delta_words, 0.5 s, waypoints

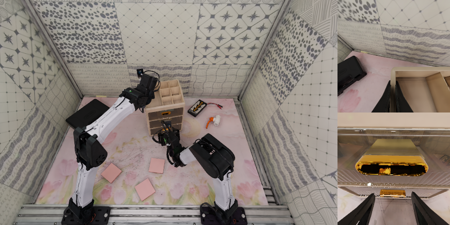R -5 812 530, -21 35 91, 97 0 22, 73. L -133 600 645, -19 52 83, 98 1 22, 9. Camera 872, 1 77 64, 100 -1 0

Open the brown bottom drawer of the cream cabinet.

R left 1 tipaway 0 close 68 L right 2 up 1 near 1 tipaway 0 close 6
